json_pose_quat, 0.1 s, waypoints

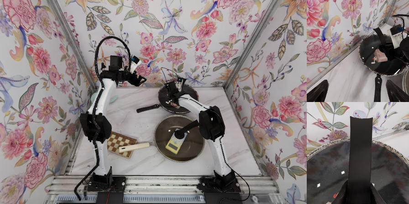R 571 -129 140, 77 -34 -54, -38 -92 4, 33. L 536 139 323, 58 -63 -51, -73 -68 2, 94. Camera -129 43 885, 63 1 -77, 1 -100 -1
{"right": {"position": [0.571, -0.129, 0.140], "rotation": [0.110, 0.864, -0.160, 0.464], "gripper": 0.033}, "left": {"position": [0.536, 0.139, 0.323], "rotation": [0.203, 0.799, -0.341, 0.451], "gripper": 0.094}}

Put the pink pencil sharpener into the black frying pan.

{"right": {"position": [0.571, -0.128, 0.130], "rotation": [0.113, 0.867, -0.157, 0.459], "gripper": 0.000}, "left": {"rotation": [0.199, 0.802, -0.337, 0.452], "gripper": 0.095}}
